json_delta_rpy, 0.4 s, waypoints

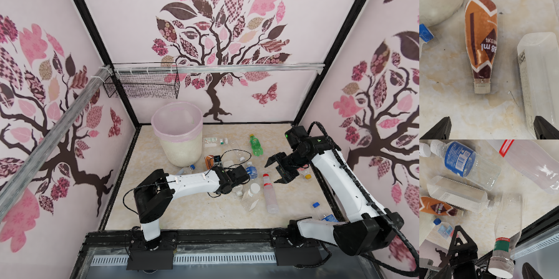R 201 -208 235, 11 40 -91, -86 -42 -29, 65. L 246 10 112, 59 7 -80, 16 -99 4, 78. Camera -153 53 868, 66 0 -75, -2 -100 -1

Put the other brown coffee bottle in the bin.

{"right": {"grip": 0.74}, "left": {"position": {"x": -0.3, "y": 6.9, "z": -2.9}, "rotation": {"roll": 1.5, "pitch": 0.0, "yaw": 0.0}}}
